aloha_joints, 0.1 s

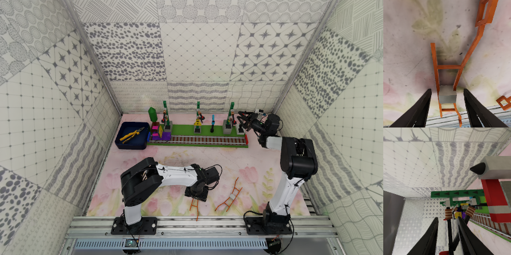R joints -7 113 63 48 -51 87, 518 -234 211, 71 70 -2, -1 -2 -100, 36. L joints -65 106 63 -46 0 -48, 129 18 15, -2 -2 -100, -29 -96 2, 59. Camera -135 44 878, 64 0 -76, 0 -100 0
[-1.141, 1.850, 1.100, -0.810, -0.002, -0.833, 0.64, -0.126, 1.972, 1.100, 0.835, -0.898, 1.517, 0.39]

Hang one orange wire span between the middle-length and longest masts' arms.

[-1.141, 1.850, 1.100, -0.810, -0.002, -0.833, 0.20, -0.126, 1.972, 1.100, 0.835, -0.898, 1.517, 0.40]
